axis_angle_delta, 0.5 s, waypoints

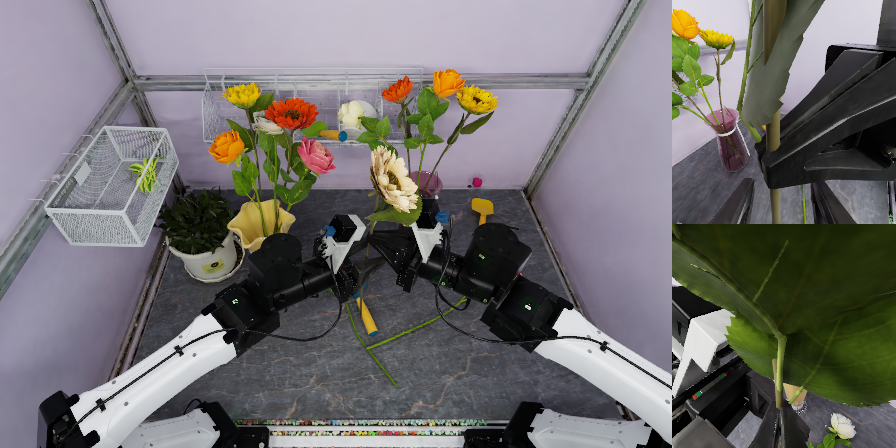R 238 4 401, 49 87 -2, 87 -49 -2, 4. L 241 3 357, 51 -85 -12, -86 -51 -2, 37. Camera -139 64 889, 64 0 -77, 0 -100 0

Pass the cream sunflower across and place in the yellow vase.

right position: 0.0 0.0 0.1; rotation: -0.78 0.60 -0.18 0.6; gripper: 0.0
left position: 0.2 -0.1 0.0; rotation: -0.79 -0.08 0.61 0.8; gripper: 0.0
